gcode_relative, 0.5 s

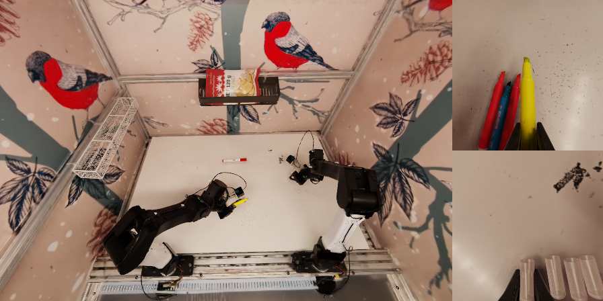R 402 -298 14, 37 33 -87, 66 -75 -1, 14. L 225 37 71, 27 -59 -76, -92 -38 -4, 14. Camera -116 63 881, 64 0 -77, -2 -100 -1

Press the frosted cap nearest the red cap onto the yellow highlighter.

T1 G91 G1 X4.0 Y3.9 Z39.9 A-0.7 B-5.5 C1.1 S0.0
T2 G91 G1 X-5.0 Y0.5 Z25.2 A1.7 B2.6 C17.1 S0.0
